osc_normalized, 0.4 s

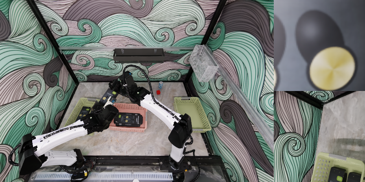R 376 84 336, 63 66 -41, 14 -62 -77, 65. L 291 160 244, 89 27 -36, -5 -73 -68, 93. Camera -133 -66 883, 65 1 -76, 0 -100 -1

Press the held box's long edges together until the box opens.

[0.000, 0.000, 0.000, 0.000, 0.000, 0.000, -0.25, 0.000, -0.003, -0.001, -0.005, -0.006, 0.001, -0.99]
